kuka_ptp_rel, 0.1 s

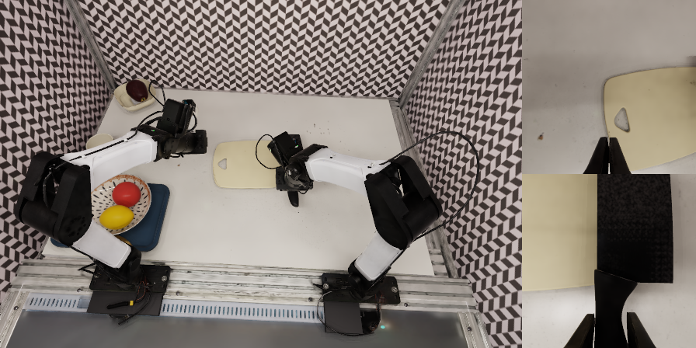R joints 39 94 57 -35 12 33, 290 -122 60, 36 0 -93, 6 -100 2, 27. L joints -22 86 56 -19 -1 -20, 375 158 130, 61 -23 -76, -9 -97 22, 0. Camera -193 -28 844, 55 0 -84, 4 -100 3

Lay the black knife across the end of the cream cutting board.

R: PTP_REL {A1 0.19, A2 0.52, A3 -0.08, A4 0.53, A5 -0.07, A6 0.37}
R: GRIP(0.0)
